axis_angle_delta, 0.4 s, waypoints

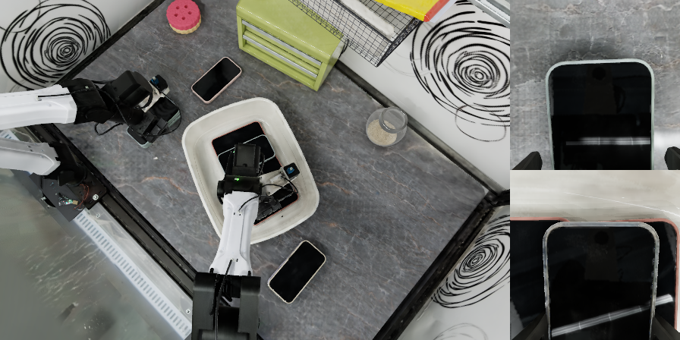R 318 -111 30, 31 -12 -94, -33 -94 1, 76. L 255 254 44, 34 0 -94, 2 -100 1, 93. Camera 187 -200 902, 18 17 -97, 68 -73 0

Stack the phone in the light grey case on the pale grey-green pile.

right position: -0.2 -0.1 5.3; rotation: -0.07 0.34 -0.94 0.1; gripper: 6.2
left position: -0.1 -0.3 5.0; rotation: 0.43 0.89 0.14 1.1; gripper: 9.4
